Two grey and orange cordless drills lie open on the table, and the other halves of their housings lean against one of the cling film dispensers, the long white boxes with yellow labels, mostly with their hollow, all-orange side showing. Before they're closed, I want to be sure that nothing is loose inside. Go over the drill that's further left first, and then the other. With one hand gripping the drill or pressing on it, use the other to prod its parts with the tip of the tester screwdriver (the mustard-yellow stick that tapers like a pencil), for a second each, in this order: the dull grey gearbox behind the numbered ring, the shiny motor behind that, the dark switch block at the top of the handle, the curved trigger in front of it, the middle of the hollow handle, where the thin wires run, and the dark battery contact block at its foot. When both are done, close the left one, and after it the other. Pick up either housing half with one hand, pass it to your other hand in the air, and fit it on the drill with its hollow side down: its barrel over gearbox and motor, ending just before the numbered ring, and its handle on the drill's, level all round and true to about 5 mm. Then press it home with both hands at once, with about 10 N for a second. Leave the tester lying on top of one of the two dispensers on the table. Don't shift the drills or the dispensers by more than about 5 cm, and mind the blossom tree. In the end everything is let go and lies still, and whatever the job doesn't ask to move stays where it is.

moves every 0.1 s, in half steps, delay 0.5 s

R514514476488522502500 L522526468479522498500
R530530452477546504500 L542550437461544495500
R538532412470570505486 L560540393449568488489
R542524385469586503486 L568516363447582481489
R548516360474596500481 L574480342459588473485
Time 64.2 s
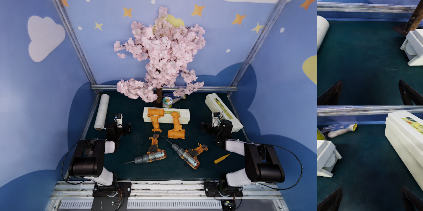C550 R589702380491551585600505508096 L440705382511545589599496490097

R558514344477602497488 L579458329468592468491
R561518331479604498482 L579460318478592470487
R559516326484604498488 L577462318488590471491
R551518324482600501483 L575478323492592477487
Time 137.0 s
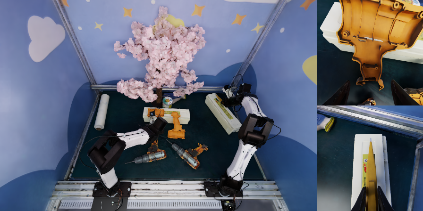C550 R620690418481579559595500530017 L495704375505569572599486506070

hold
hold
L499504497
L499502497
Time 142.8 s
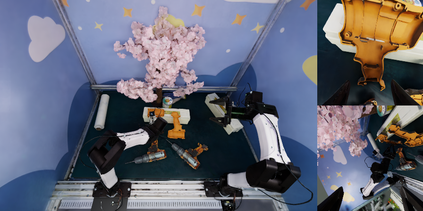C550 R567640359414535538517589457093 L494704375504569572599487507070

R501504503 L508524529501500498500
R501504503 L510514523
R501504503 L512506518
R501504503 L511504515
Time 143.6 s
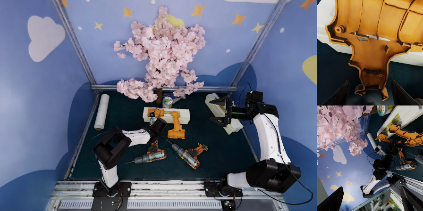C550 R567640359414535538518589458093 L495710378505568573599486507070

L510504513501500498490
L509502514501500498493
L509504514501500498488
L510504513501500498491
L505506509500500500476
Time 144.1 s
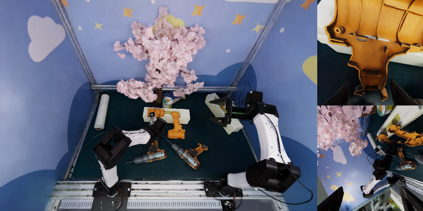C550 R567640359414535538518589458093 L495710378505568573599485507066

L502502505500500500480
L503498503501500498490
L501498503501500498492
L501498503501500498492
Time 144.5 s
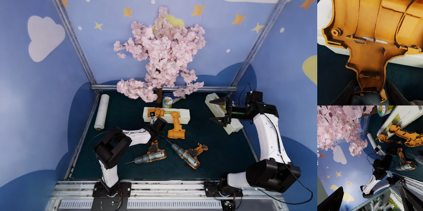C550 R567640359414535538518589458093 L496709379505568573599485507054

L501498503501500498492
R500502500 L500500500500500500490
R501500503502500501500 L496502499
R478492500508494501500 L496486490499498502490
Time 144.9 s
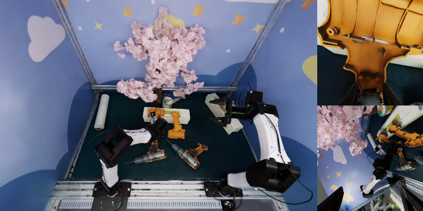C550 R567640359414535538518589458093 L496710379505568573599485507039

R457484496514486501500 L493472480499496502490
R415470481523472503500 L503432471514492493490
R388454468531462504500 L510394463530488484490
R375444456535458503500 L525366450556484462490
R377440453535458505500 L529362438574480445490
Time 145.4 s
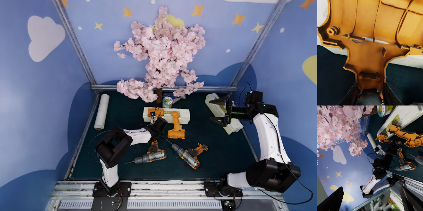C550 R567640359414535538518589459093 L496710380505568573599485507039

R406452460526468504500 L519386426572484434490
R432462466520476504500 L514396422566488427490
R466468482514488503500 L523390427556508425490
R488472493512496503500 L542380433549528427490
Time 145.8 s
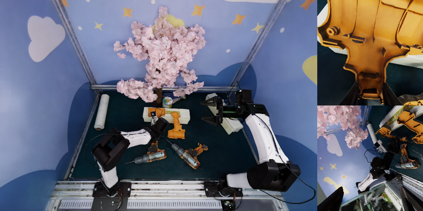C550 R552639357409532525524592469093 L499703376508563577598480506039

R499474497510500502500 L569370457543554442490
R501476498507502503500 L592368470542576461490
R501476498507502503500 L595368482546584477490
R501476498507502503500 L590370484552588489490
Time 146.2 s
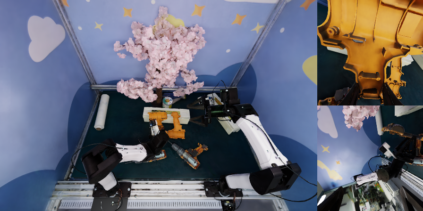C550 R536635350405529509527595483093 L504693362521536591590457497039

R501478496508500501500 L582372479558586491490
R500480496508500501500 L575380468563586493490
R500484494506500500500 L559414461559578498490
R500494496 L542436459558572500490
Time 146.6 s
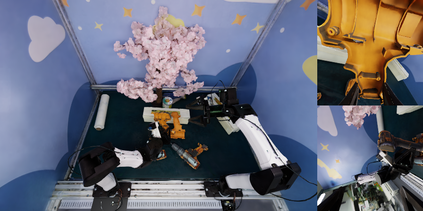C550 R535635350405529508527595485093 L514680358548514587573439469039

L523454470545552501490
L509464482533534498490
L506466481523520496490
L506468481517514494490
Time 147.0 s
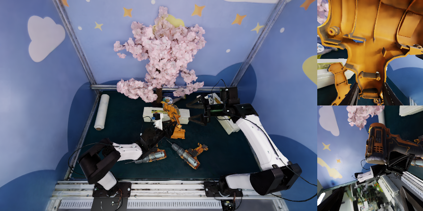C550 R535633350404528510526596487093 L523666360576494565553447434039

L505472483515508495490
L503474486513506494490
L502474490510504496490
L502476490510504496490
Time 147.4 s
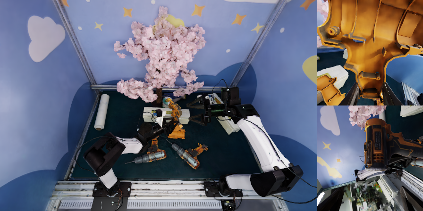C550 R535632349404528510526596488093 L526664360588488546537459417039

L501478492509502495490
L500482494506502496490
L500488496
L501492498
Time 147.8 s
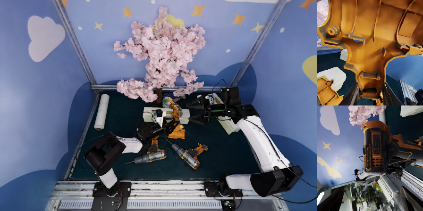C550 R535632349404528510526596488093 L526663359590486542534461415039

L501494498
L501496498
hold
hold
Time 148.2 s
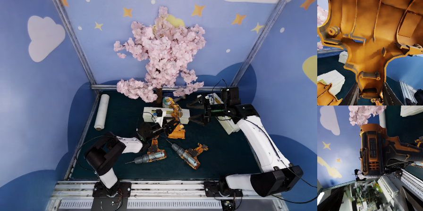C550 R535632349404528510526596488093 L527661359590483540532463413039

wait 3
R487500512503508499500
R472500526504518500500
R456508523504516500500
R450514517503516499500
R458508509504510500500
R466504504504508501500
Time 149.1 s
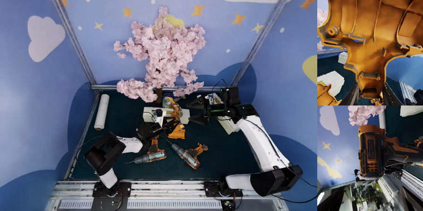C550 R535632350405528510527596488093 L527660358590483540532464413039

R477504504504506501500
R478508502
R487508501502502501500
R497508501
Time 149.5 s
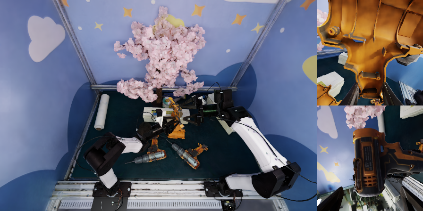C550 R527635351405530513528595487093 L527660358590482540532464412039

R504506501
R504506501
R504508501500502500494
R504508501500502500494
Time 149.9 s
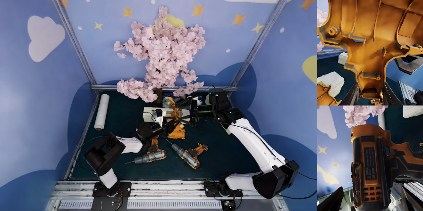C550 R522636351406530514528595487093 L527660358590482540532464412039

R504508501500502500491
R504506501500502500494
R504500501500502500489
R502496501502502501491
R500496500502500501484
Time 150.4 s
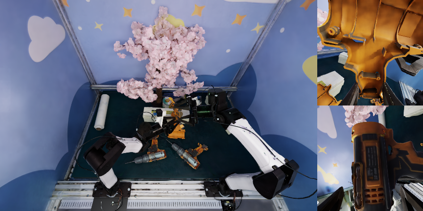C550 R521636351406530514528595488090 L527660358590483540532464413039

R501496498502500501488
R501496498502500501474
R501498498500500500480
R501498498500500500486
